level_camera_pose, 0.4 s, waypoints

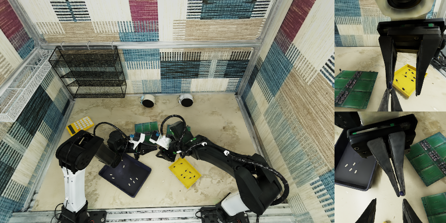R -41 767 383, -68 71 17, 31 7 95, 37. L -67 772 404, 100 0 -5, -5 -2 -100, 3. Camera 884, 0 77 63, 100 1 0
R490692346432571517531507595037 L483693351600500495495498400003

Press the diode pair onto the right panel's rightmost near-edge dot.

R487687350428566523531501595036 L483693351600500495495498400000
